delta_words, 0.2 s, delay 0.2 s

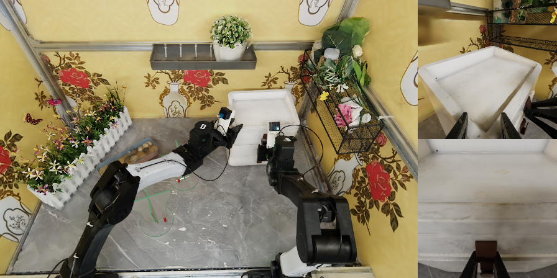R 222 713 591, -7 37 93, 100 0 8, 19. L 103 642 613, 71 5 70, 70 1 -71, 35. Camera 894, 0 76 64, 100 -1 0

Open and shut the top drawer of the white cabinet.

R left 2 away 6 cw 1 close 19 L left 4 down 32 away 1 tipnear 4 tipleft 4 close 1
